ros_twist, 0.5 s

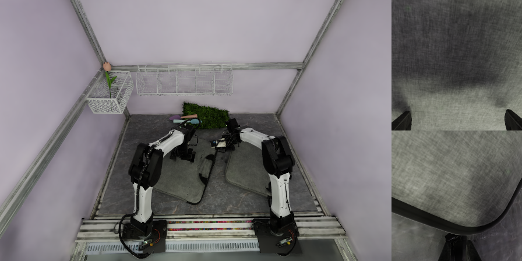R 445 -106 16, 21 35 -91, 95 13 27, 13. L 333 134 55, -3 1 -100, -19 -98 -1, 88. Camera -119 72 875, 64 -1 -77, -2 -100 0

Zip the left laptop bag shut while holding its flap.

right_twist: {linear: {x: -0.123, y: 0.037, z: 0.000}, angular: {x: -0.06, y: 0.19, z: -0.47}}
right_gripper: {position: 0.000}
left_twist: {linear: {x: 0.001, y: 0.000, z: 0.000}, angular: {x: 0.00, y: 0.00, z: 0.00}}
left_gripper: {position: 0.088}
